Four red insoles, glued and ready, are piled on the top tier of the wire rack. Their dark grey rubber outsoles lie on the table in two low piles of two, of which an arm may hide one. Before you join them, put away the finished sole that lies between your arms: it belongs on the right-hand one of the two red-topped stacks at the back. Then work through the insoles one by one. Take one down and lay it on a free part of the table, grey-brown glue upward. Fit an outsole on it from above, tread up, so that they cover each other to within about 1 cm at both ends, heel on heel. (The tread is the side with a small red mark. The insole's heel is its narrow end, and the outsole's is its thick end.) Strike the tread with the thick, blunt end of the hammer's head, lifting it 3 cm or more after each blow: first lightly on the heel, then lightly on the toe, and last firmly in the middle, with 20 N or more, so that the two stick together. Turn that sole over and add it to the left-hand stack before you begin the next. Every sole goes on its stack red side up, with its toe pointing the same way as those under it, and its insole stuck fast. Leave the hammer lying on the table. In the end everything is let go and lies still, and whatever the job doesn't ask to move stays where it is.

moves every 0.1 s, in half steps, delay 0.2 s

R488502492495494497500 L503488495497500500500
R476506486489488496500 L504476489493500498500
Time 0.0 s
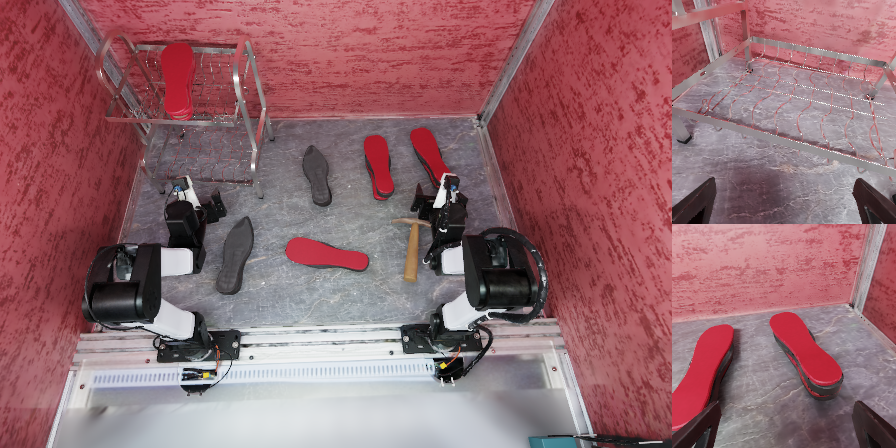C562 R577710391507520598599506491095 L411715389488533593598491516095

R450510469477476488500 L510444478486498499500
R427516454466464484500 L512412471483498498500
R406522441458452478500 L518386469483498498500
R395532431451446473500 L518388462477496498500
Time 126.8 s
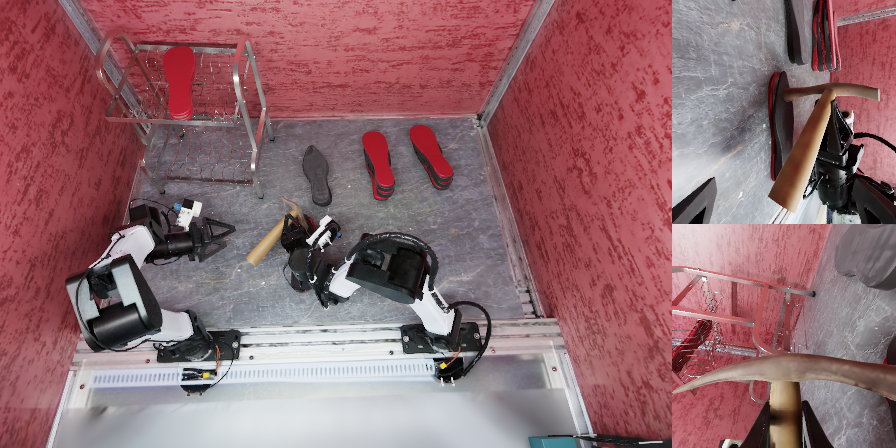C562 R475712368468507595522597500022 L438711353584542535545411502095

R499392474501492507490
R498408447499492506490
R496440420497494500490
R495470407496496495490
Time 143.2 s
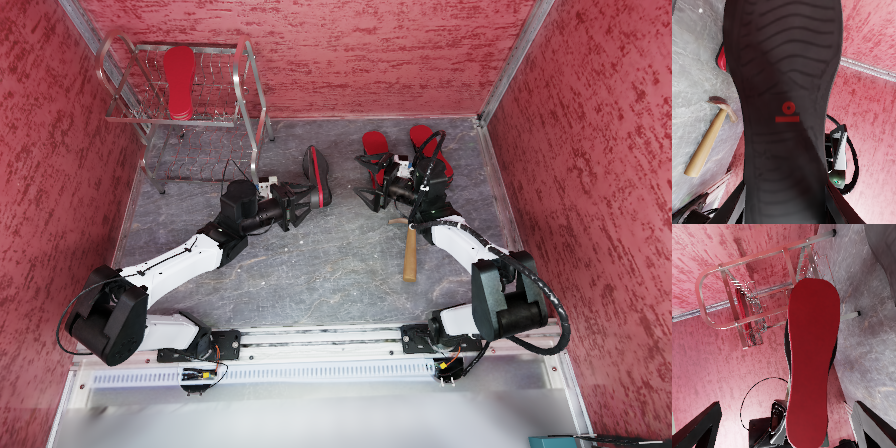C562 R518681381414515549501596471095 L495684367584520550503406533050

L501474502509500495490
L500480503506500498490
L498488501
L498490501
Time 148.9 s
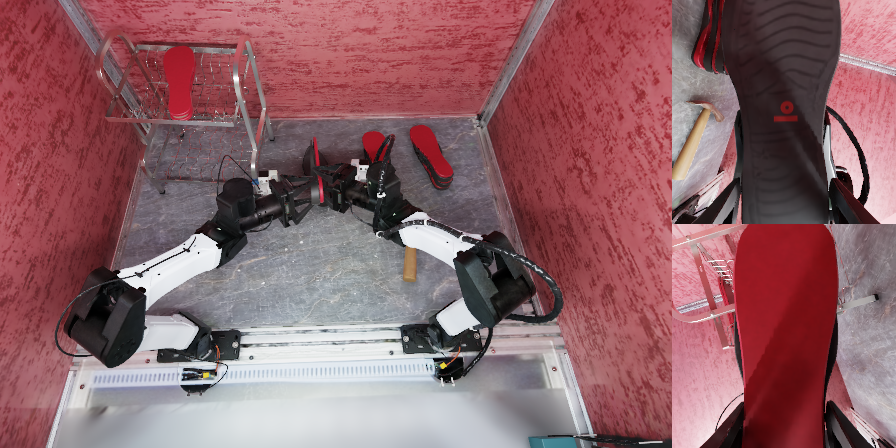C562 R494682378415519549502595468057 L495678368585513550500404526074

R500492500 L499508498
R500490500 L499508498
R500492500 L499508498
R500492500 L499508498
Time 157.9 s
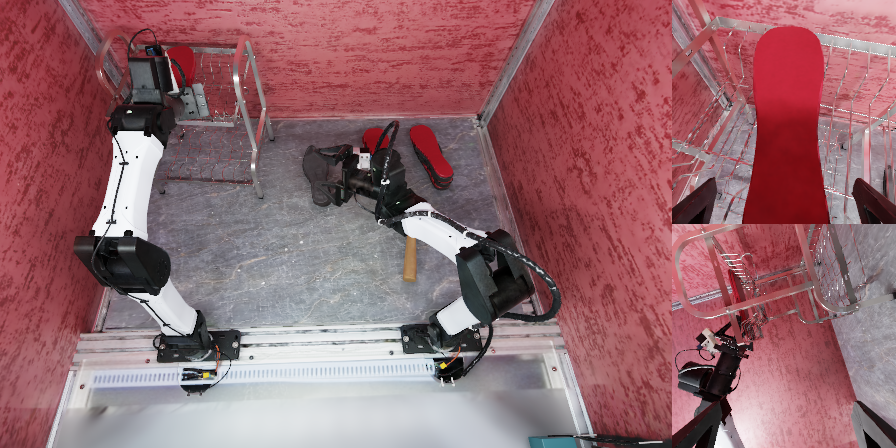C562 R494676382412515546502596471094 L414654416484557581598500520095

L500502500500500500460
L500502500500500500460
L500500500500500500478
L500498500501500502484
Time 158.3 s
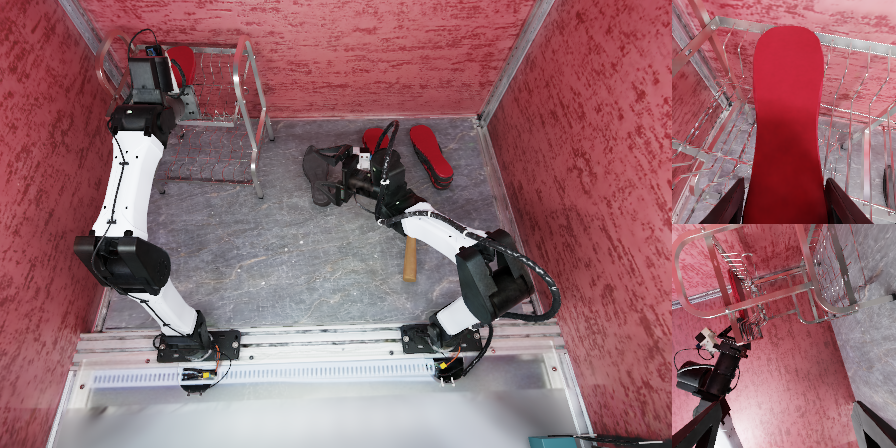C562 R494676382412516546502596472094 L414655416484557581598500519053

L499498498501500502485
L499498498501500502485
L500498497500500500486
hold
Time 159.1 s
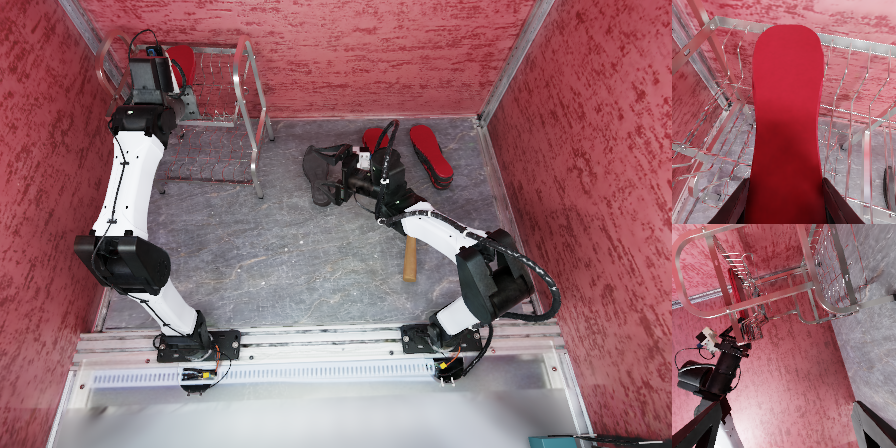C562 R494675382412516546502596472094 L414655417484557581598500519049

L499492496
L499484496
L503470487
L505454481
L511448451503504500490
L517446423506506501490
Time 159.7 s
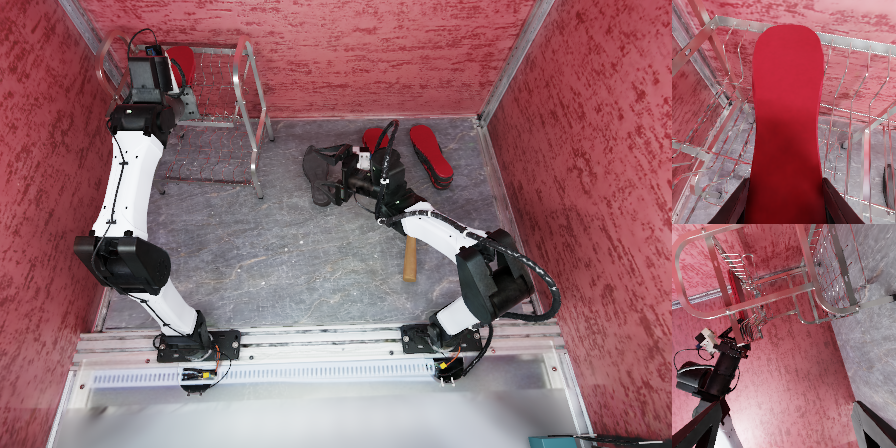C562 R494675382412516546502596471094 L414654416484558580598500519049

L527456376506512501490
L537450344508518501490
L543448331513518497490
L547448335515516493490
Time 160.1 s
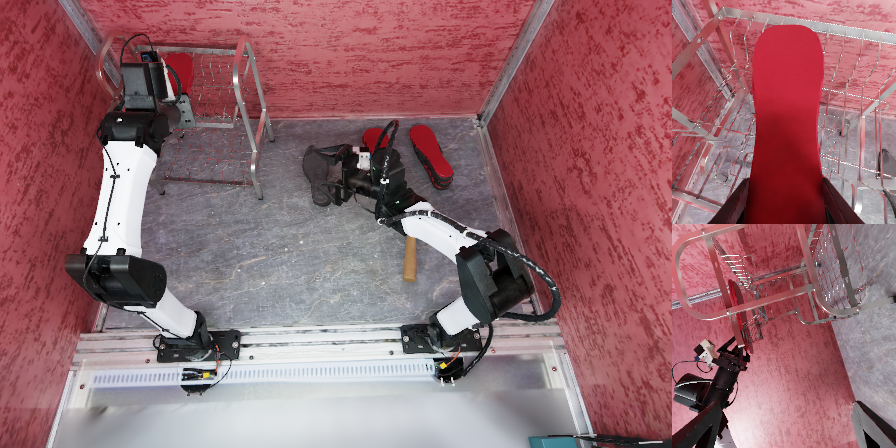C562 R494675382412516546502596471094 L416652404486560579598500517049

L564466352514508483490
L577482368508500472490
L584498398505490465490
L575504422502478459490
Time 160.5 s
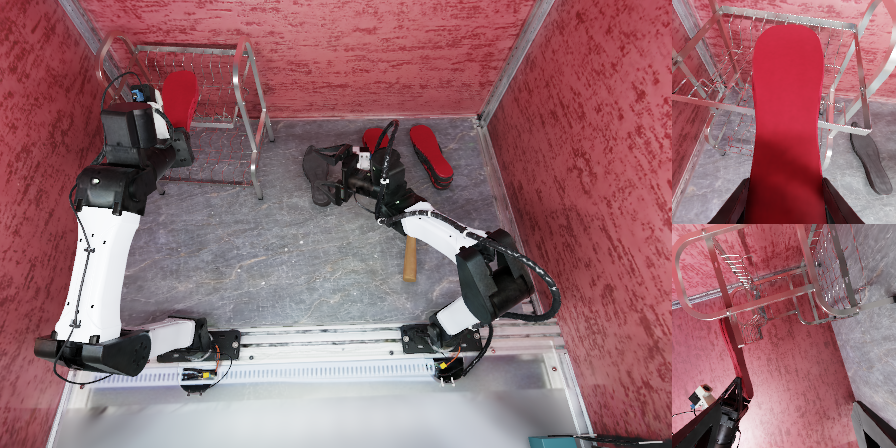C562 R494675382412516546502596471094 L425645377496554584599495509049

L562508437502470456490
L552506444503464453490
L541496440506464451490
L531486437506464448490
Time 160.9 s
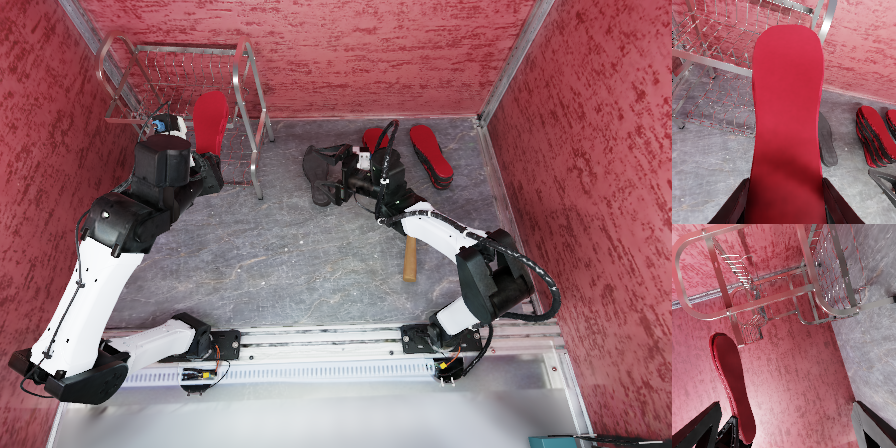C562 R494675382412516546502596471095 L442646363506555584597477508049

L520480431506466445490
L513478429505468444490
L515472425504472436490
L520466424502478431490
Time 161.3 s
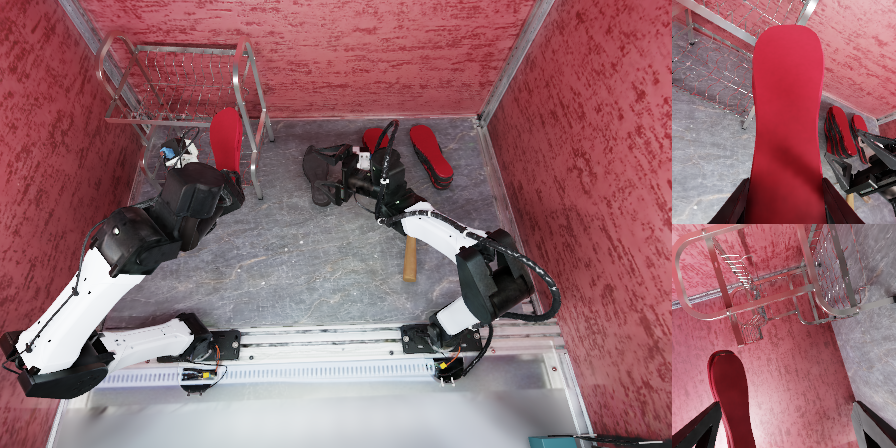C562 R494675382412516546502596471095 L453647352512553584588454516049

L525478440490480420490
L528492458480482410490
L522518508472480411490
L531542540468486415490
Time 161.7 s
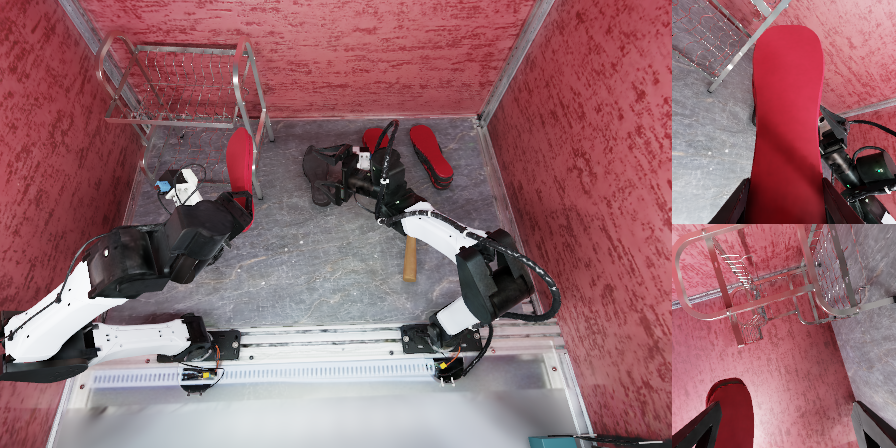C562 R494675382412516546502596471095 L461645339527549583567429521049

L536548571476492421490
L550540581487504425490
L556528583505514431490
L555512584519518435490
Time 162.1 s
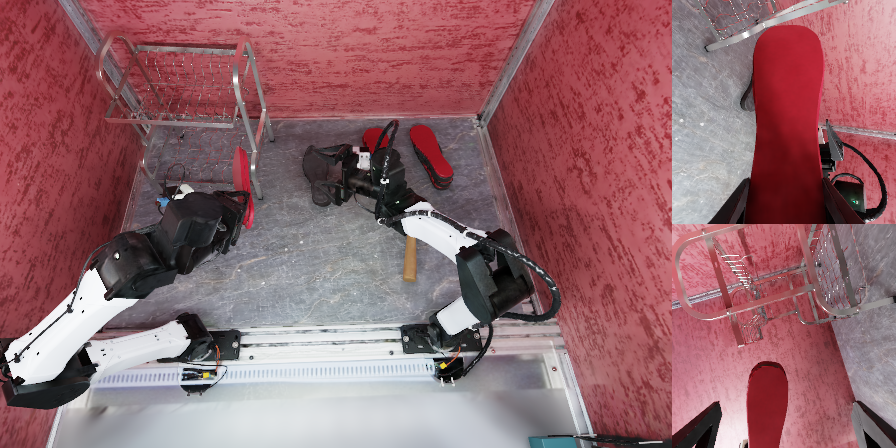C562 R494675382412516546502596471095 L461657346532552579534416542049

L552500581531520443490
L548490580539518449490
L543480571541516458490
L537476563540514467490
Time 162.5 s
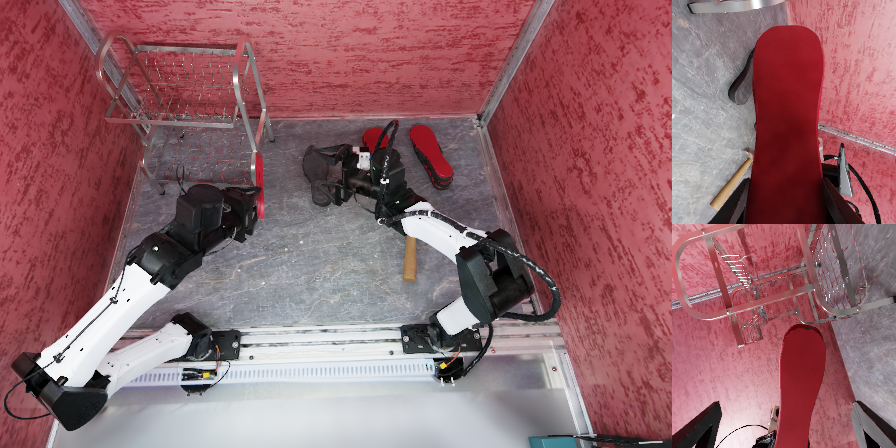C562 R494675382412516546502596471095 L464672359544546577514412545049

L528466549535512473490
L521460537532508479490
L515452524528506484490
L513452515524504488490
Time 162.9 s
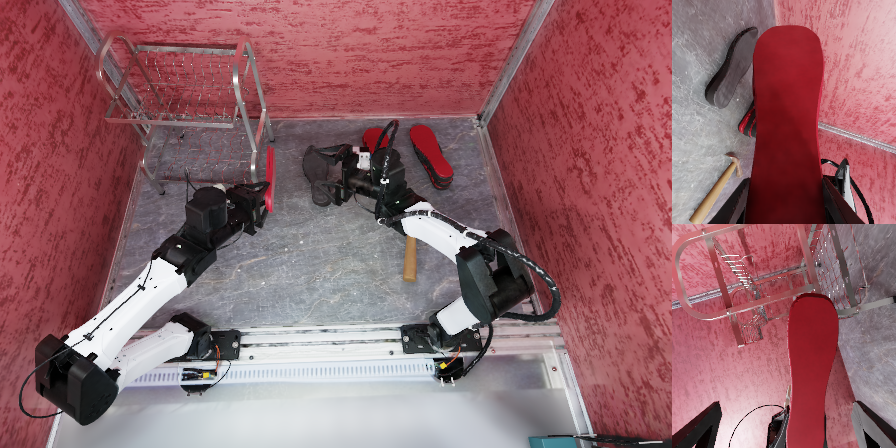C562 R494675382412516546502596471095 L468679367552534579505407537049

L509456511518504490490
L505462509515502493490
L504468507512502495490
L504472507512502495490
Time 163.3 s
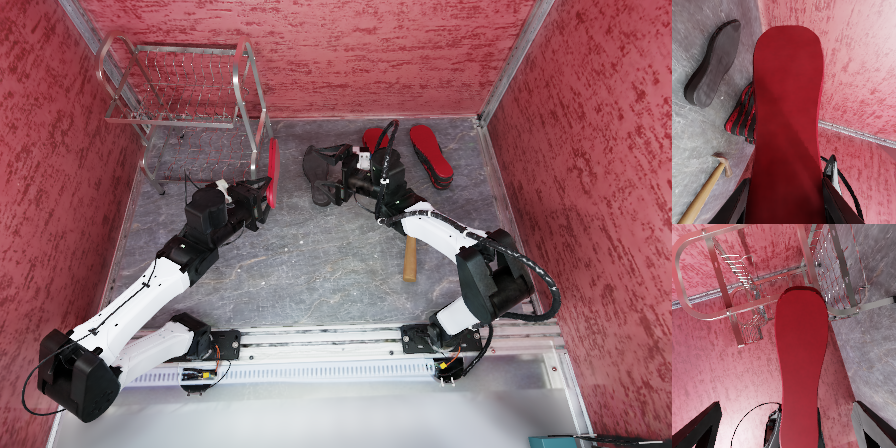C562 R494675382412516546502596471095 L469677369554527580502405531049

L502476506510502497490
L504480505507502496490
L501486502
L501492502
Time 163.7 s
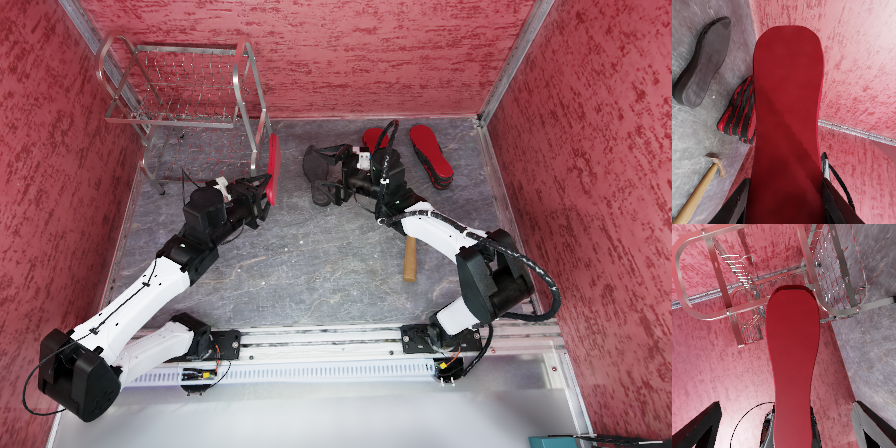C562 R494675382412516546502596471095 L469674370555523580500404528049

L500496500
hold
hold
L495486488506502513490
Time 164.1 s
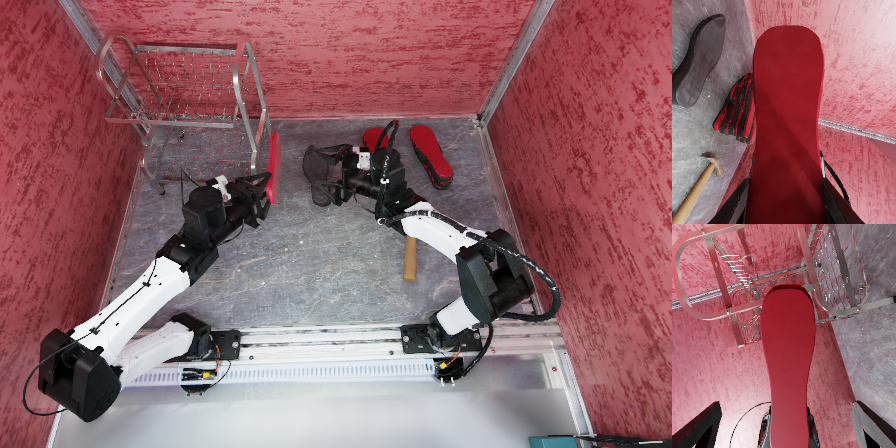C562 R494675382412516546502596471095 L470674370556522580499404527049

L494476477512504524490
L485450450523508549490
L475426427534512568490
L465410415541516583490
L455418415543514595490
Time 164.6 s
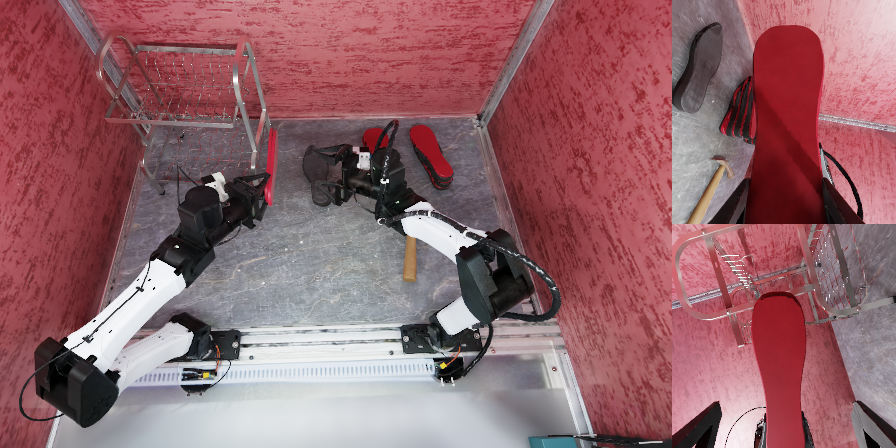C562 R494675382412516546502596471095 L469669367556523580512403519049

L441442427535508604490
L436462436530504611490
L419480456522498614490
L403486469519494617490
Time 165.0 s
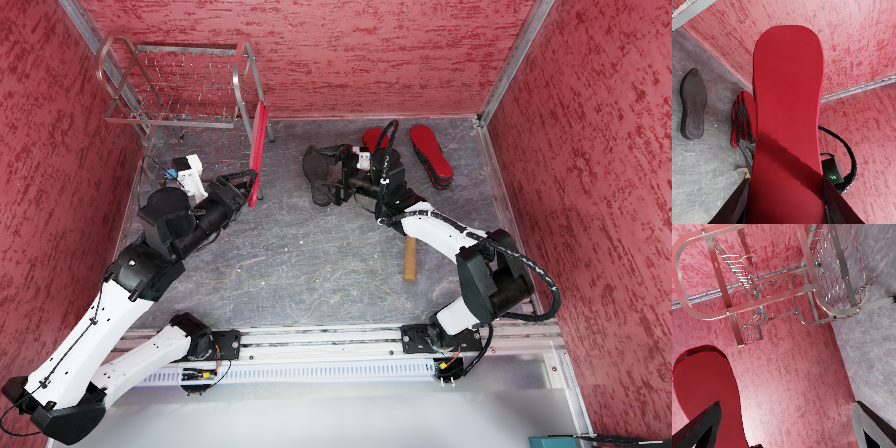C562 R494675382412516546502596471095 L464647355554520582548413490049

L382496499509486617490
L365500522500478615490
L367516562488470604490
L379526583478470592490
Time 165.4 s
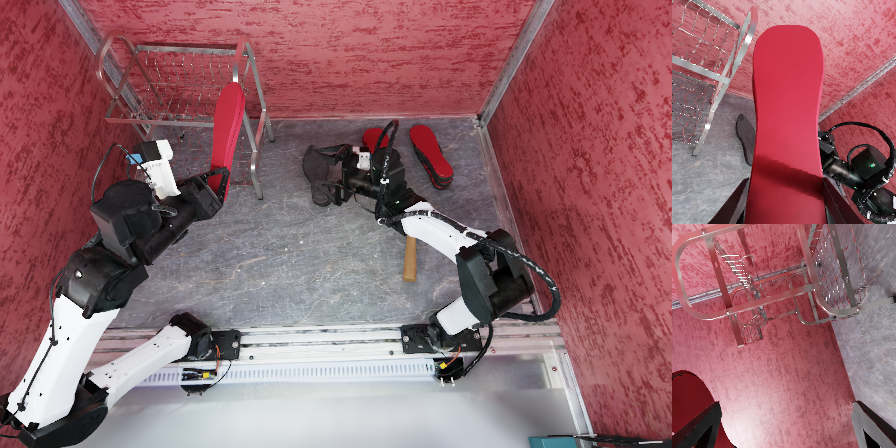C562 R494675382412516546502596471095 L449635351537528589583448481049

L404536601474472569490
L422534609476474552490
L440532605479478534490
L447520599485480523490
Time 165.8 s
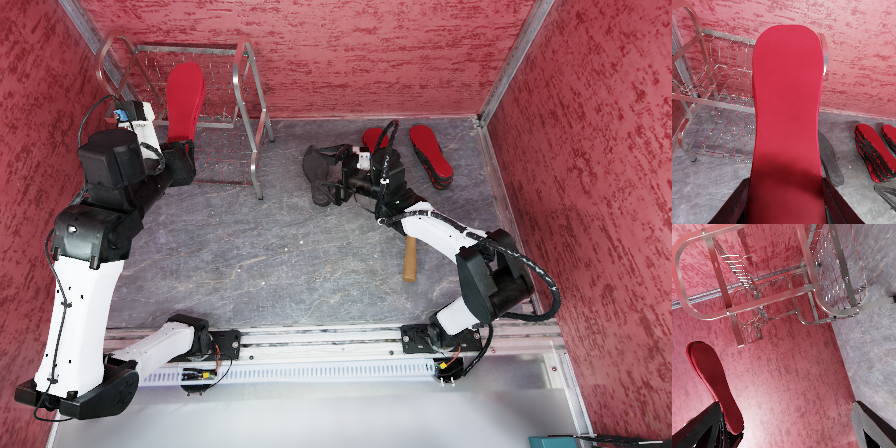C562 R494675382412516546502596471095 L430635368505543590599485501049

L452506592490482513490
L459504594492484509490
L463506599494486505490
L465512602493488504490
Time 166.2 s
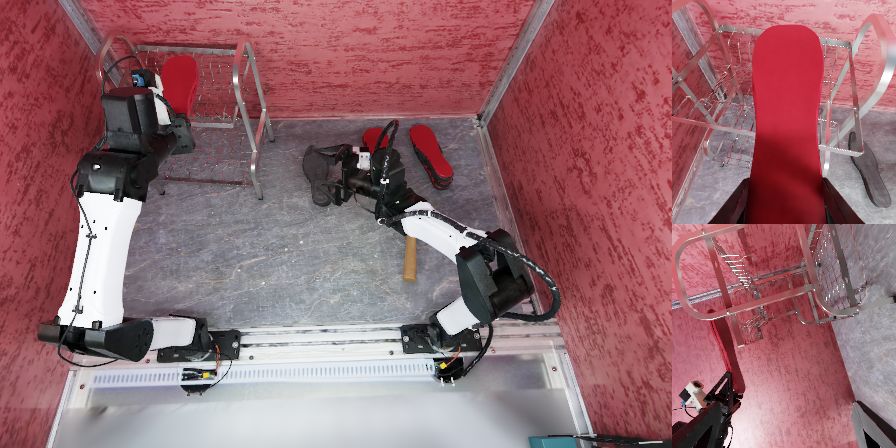C562 R494675382412516546502596471095 L423640387492552585599498511049

L465512602496490501490
L468508602497490500490
L477516582497492500490
L486524564
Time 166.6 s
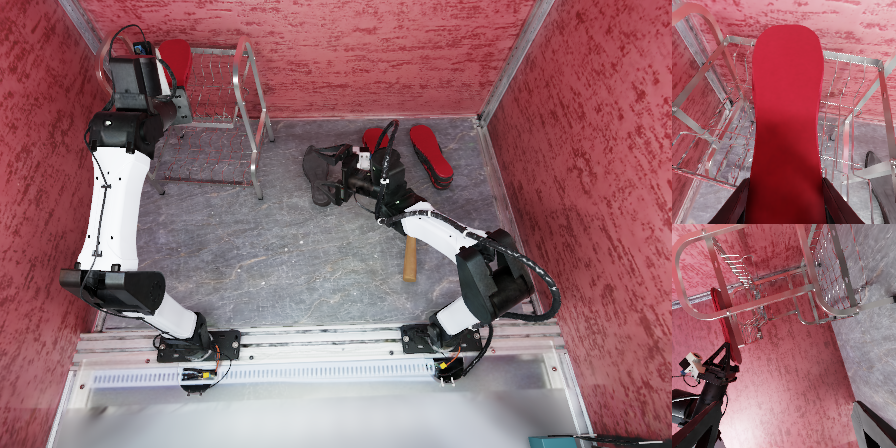C562 R494675382412516546502596471095 L417642405486555583599500516049

L491540536
L492542522
L493538514
L495538507
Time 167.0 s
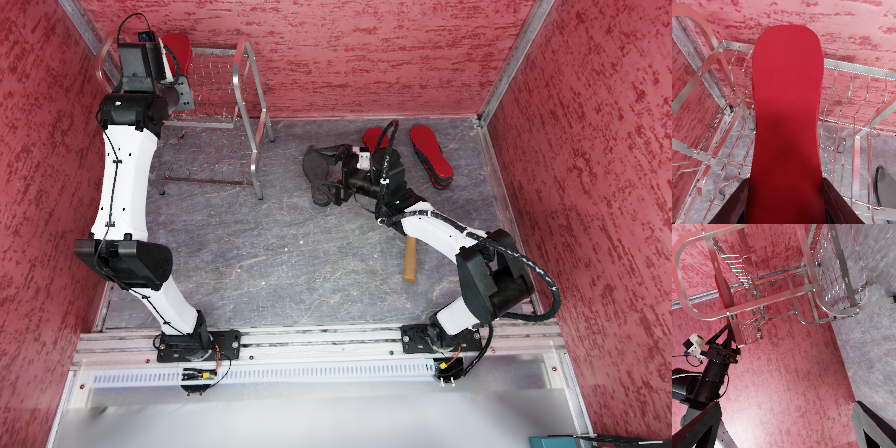C562 R494675382412516546502596471095 L415646415485555582598500518048

L497520500
L499508496
L498502488504498499490
L497504484502498499490
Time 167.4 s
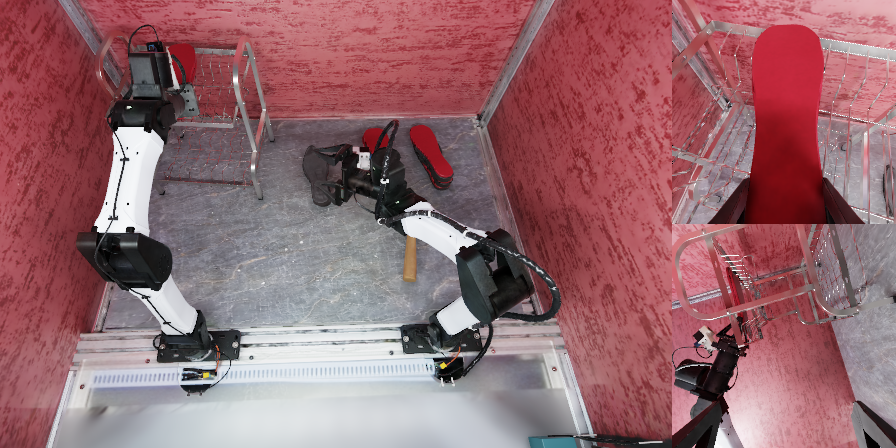C562 R494675382412516546502596471095 L414654418485557580598501518048

L497500481
L497500481
L497500481
L497500481
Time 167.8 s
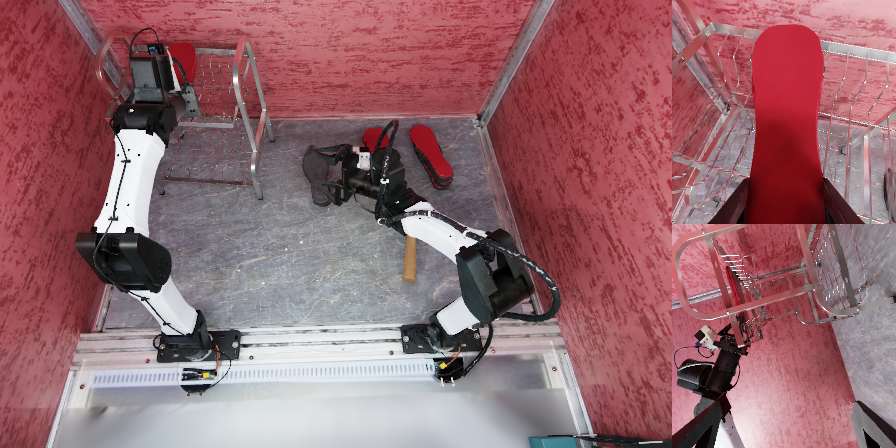C562 R494675382412516546502596471095 L414655419485556582598500518048

L497500481
L497500481
L497500484
L498500488
L498502491
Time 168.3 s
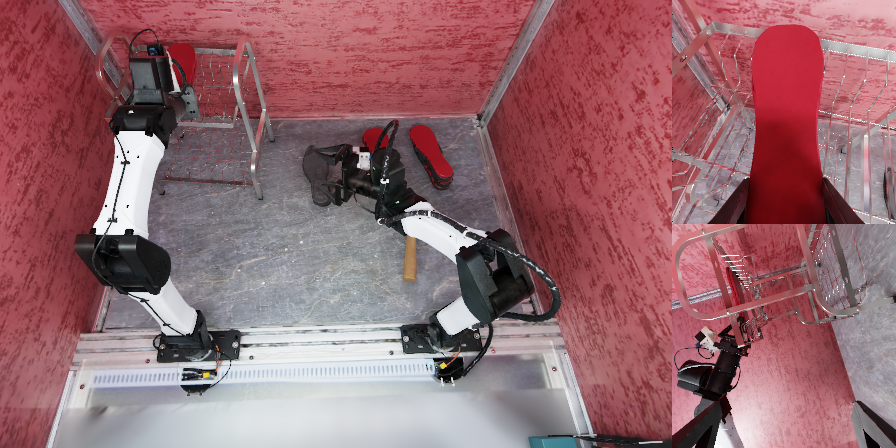C562 R494675382412516546502596471095 L414654418485556582598500518048

L498502494
L499502496
hold
hold
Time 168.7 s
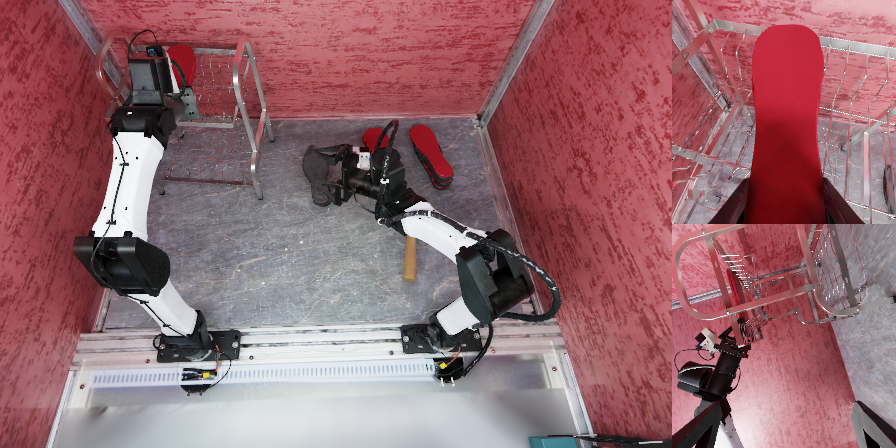C562 R494675382412516546502596471095 L414655417485556581598500518048

hold
L500500500499498498521
L500500500499498498521
L500500500500498500516
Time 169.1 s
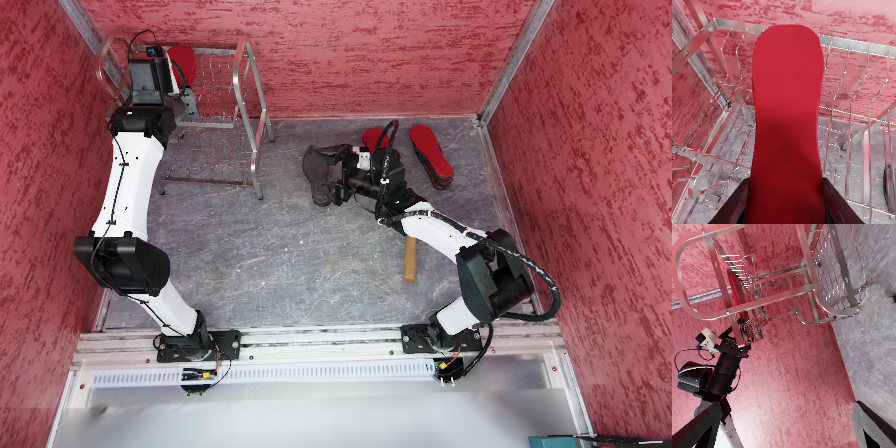C562 R494675382412516546502596471095 L414655416485557581598500518051

hold
hold
hold
L503496500
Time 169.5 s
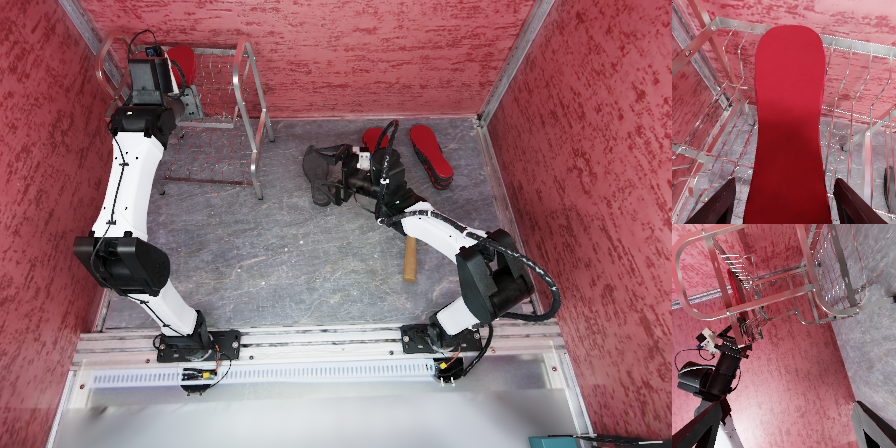C562 R494675382412516546502596471095 L414655416484557581598500520068

L501492502
L501490502
L503494503
L503506503
L503512503
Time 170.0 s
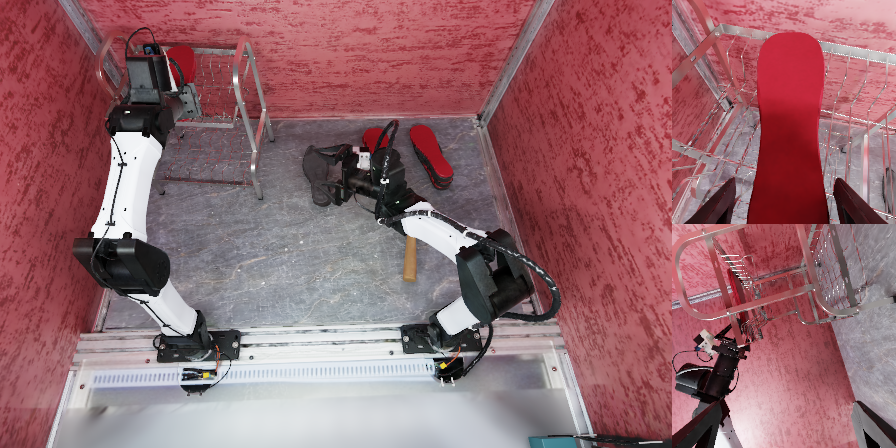C562 R494675382412516546502596471095 L414652416484556582598500520068

L501512504
L501512504
L501510504
L501510504
L501510504
L501508504
L501508504
L501508504
L501508504
L501508504
L500506503
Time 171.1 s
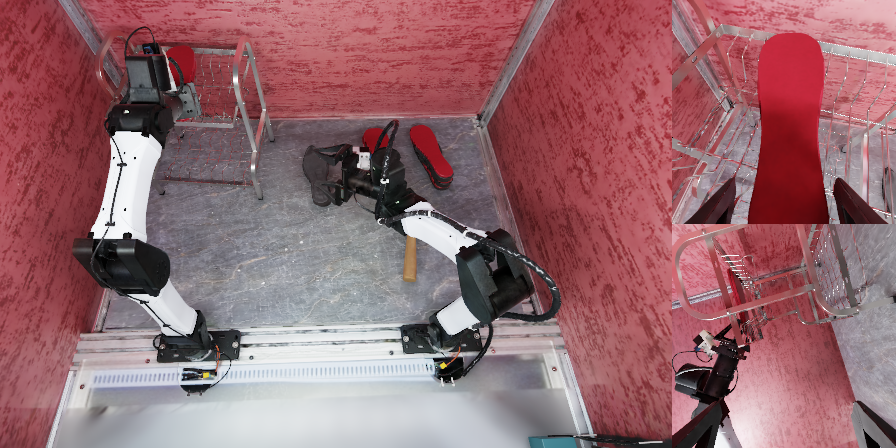C562 R494675382412516546502596471095 L414652416484556581598500520068

hold
hold
hold
L501500502500500500465
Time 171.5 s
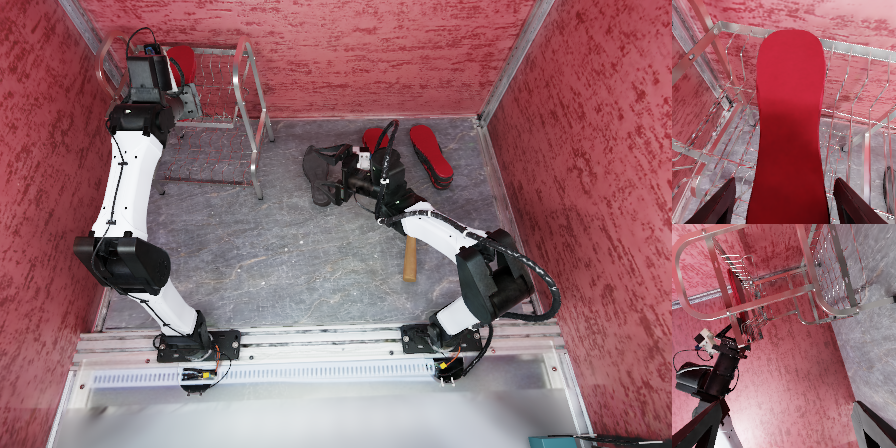C562 R494675382412516546502596471095 L414653416484557581598500520068

L500500500500500500465
L500500500500500500482
L500500500500500500486
L500500500500500500486
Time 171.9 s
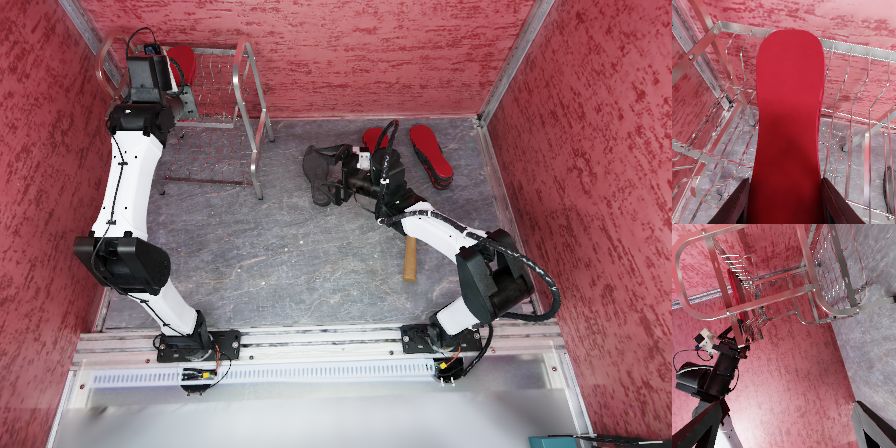C562 R494675382412516546502596471095 L414653416484557581598500520049

L500500500500500500486
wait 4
L500492500
L500486500
L502474493
L503466487
L508456462
L512452440503502500490
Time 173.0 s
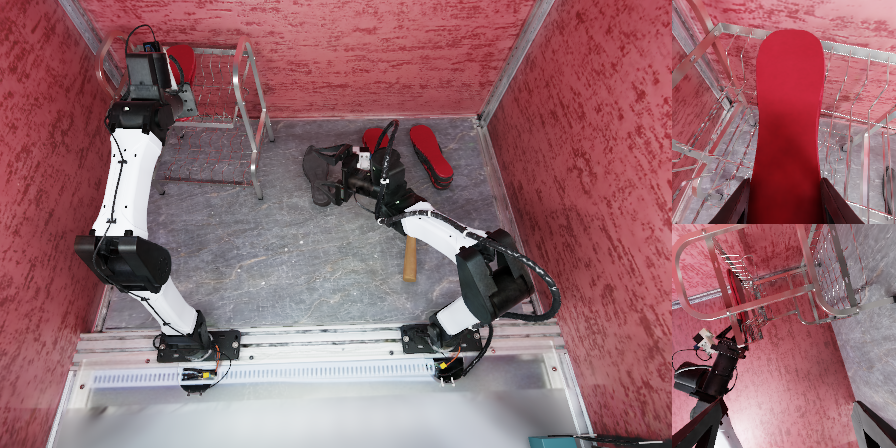C562 R494675382412516546502596471095 L414652416484557580598500520048

L525460393503506500490
L533454350508508501490
L540448320513512500490
L542442319519512497490
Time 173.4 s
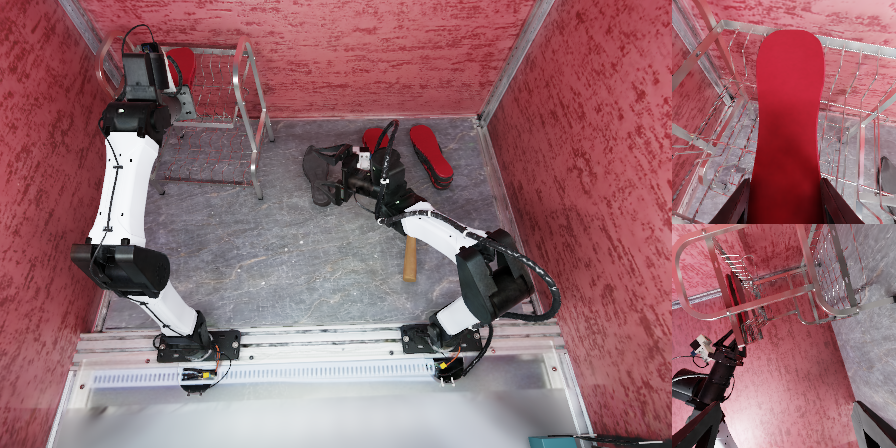C562 R494675382412516546502596471095 L416650408485559579598501518048

L546452331518516490490
L551474340514520486490
L566488354514524473490
L581494360513528460490
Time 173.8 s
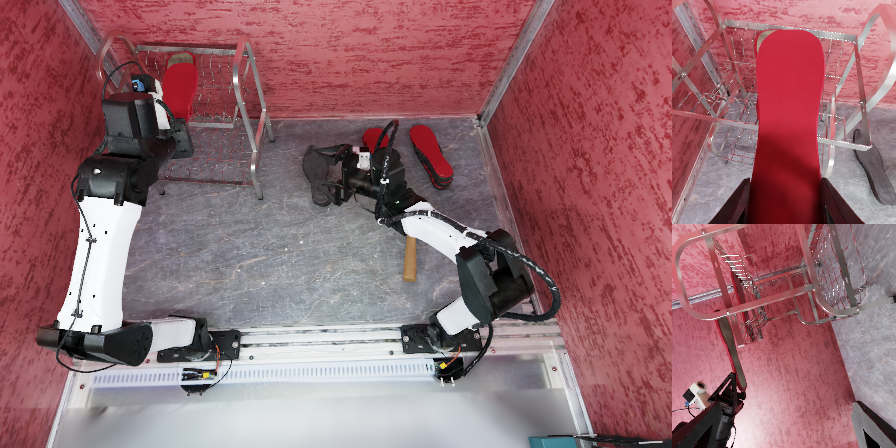C562 R494675382412516546502596471095 L423641380493552585600498510048

L606504383511530436490
L624512405509530417490
L629526442499524402490
L629524470494518393490
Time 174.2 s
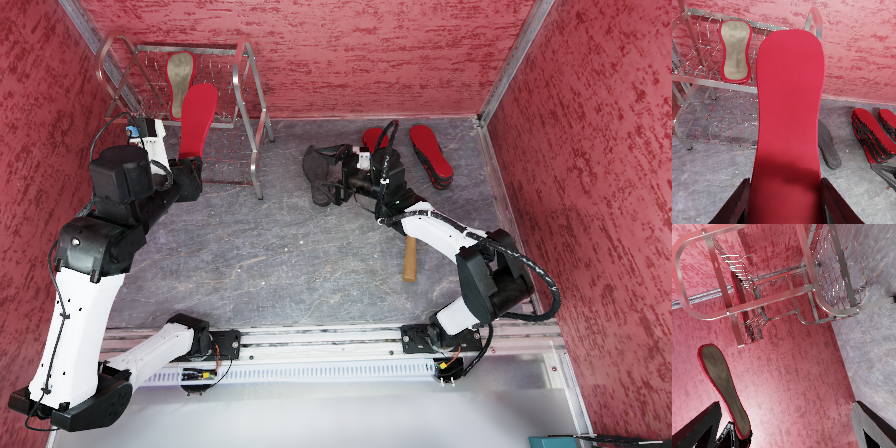C562 R494675382412516546502596471095 L437641358516545588597479494048

L609518500486506387490
L598520520480502386490
L576524538476494384490
L565530550473490387490
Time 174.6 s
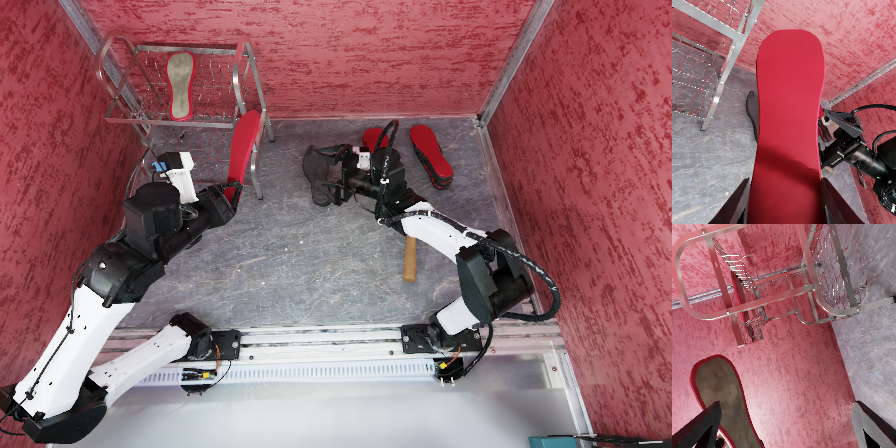C562 R494675382412516546502596471095 L456652352543539582577437489048

L549534561472486395490
L536534569473482400490
L527524563479484413490
L522514552484486425490
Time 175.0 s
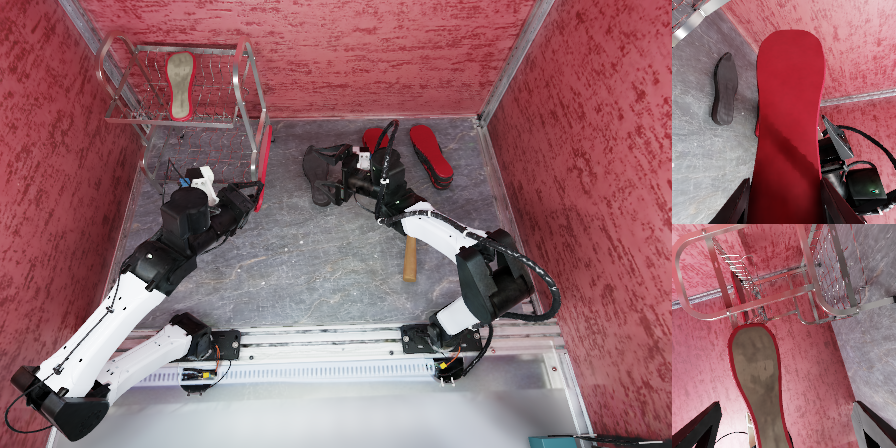C562 R494675382412516546502596471095 L465666360552533579541409512048

L517492536492492441490
L512486527498494454490
L506480513503498469490
L505478506506500479490
